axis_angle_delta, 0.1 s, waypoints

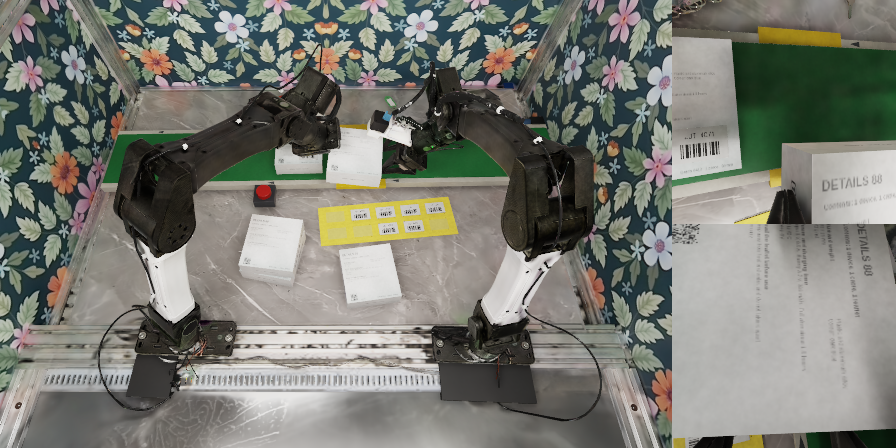R 369 -108 147, 10 66 -75, 99 -9 6, 54. L 404 23 155, 49 -28 -83, -5 -96 29, 0. Camera -180 -17 838, 48 2 -88, 3 -100 -1

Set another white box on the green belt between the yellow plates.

right position: 4.2 0.0 -1.2; rotation: 0.59 -0.05 0.80 10.9; gripper: 5.5
left position: 3.4 -4.9 -2.6; rotation: -0.62 0.47 -0.62 3.6
